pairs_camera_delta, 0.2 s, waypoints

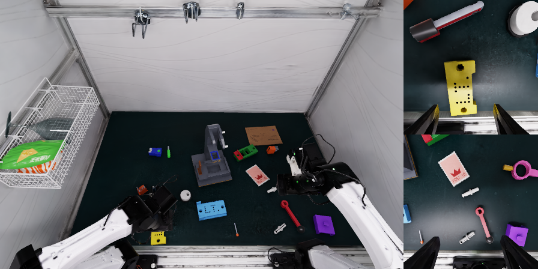R 316 187 755, -1 34 94, 100 -1 2, 80. L -159 323 778, 3 45 89, 100 -5 0, 74. Camera 877, 1 -64 -77

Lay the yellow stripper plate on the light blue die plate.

R: position x=+0 y=+1 z=-1 rotation rx=+0.0 ry=-0.2 rz=+0.1 grip=+1 | L: position x=-13 y=+3 z=+11 rotation rx=+1.7 ry=-4.2 rz=-0.9 grip=+1
